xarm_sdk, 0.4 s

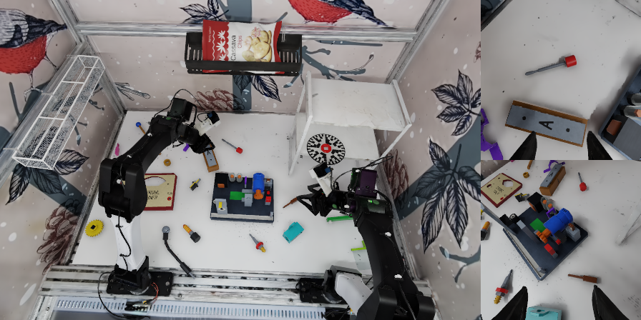R 259 -215 171, 44 68 -59, 71 -66 -23, 59. L 475 122 135, 32 -50 -80, -81 -59 4, 45. Camera -108 -19 932, 54 2 -84, 4 -100 0
right.set_servo_cartesian([259.3, -215.4, 171.4, -158.8, -51.1, 30.4])
right.set_gripper_position(537)
left.set_servo_cartesian([475.5, 122.4, 134.7, 176.9, -36.5, -52.0])
left.set_gripper_position(407)

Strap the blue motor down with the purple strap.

right.set_servo_cartesian([259.2, -215.2, 171.4, -158.8, -51.1, 30.4])
right.set_gripper_position(545)
left.set_servo_cartesian([515.0, 183.5, 118.7, 178.1, -31.9, -36.7])
left.set_gripper_position(395)
